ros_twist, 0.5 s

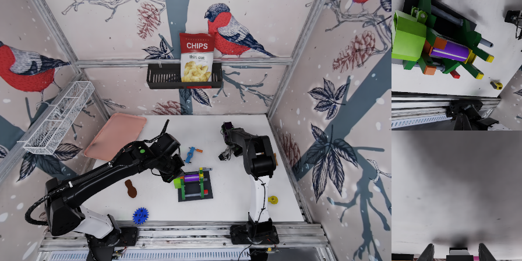R 432 -320 17, 20 -46 -87, 92 39 0, 38. L 200 0 209, 11 -49 -86, 47 -74 48, 0. Camera -127 -58 881, 64 0 -77, -1 -100 -1

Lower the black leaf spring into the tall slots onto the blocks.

right_twist: {linear: {x: -0.001, y: -0.001, z: 0.000}, angular: {x: 0.00, y: 0.00, z: 0.01}}
right_gripper: {position: 0.027}
left_twist: {linear: {x: 0.000, y: 0.000, z: -0.001}, angular: {x: 0.00, y: 0.00, z: 0.00}}
left_gripper: {position: 0.000}
